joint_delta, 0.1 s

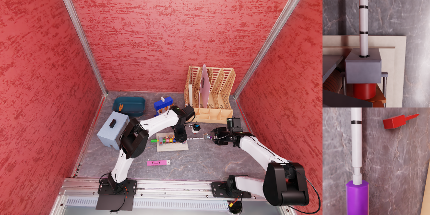R joints 2 72 37 -24 -17 -92, 290 -250 86, 49 29 -82, 85 7 52, 38. L joints -49 118 101 -63 9 34, 263 -42 107, -1 -22 -98, -99 -10 3, 56. Camera -135 86 872, 63 0 -77, 2 -100 2

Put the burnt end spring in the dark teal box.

R493489504451487487500 L500479483510502500501
